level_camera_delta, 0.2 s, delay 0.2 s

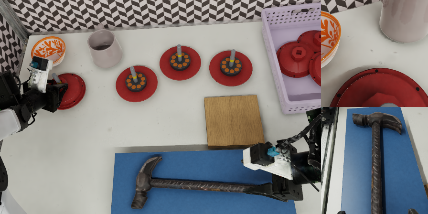R 118 659 182, -81 59 5, 7 1 100, 54. L -375 784 501, 33 55 76, 92 -1 -39, 38. Camera 847, -8 88 47, 100 10 0

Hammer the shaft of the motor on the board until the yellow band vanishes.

R500500500500500500501 L501469507508502502462
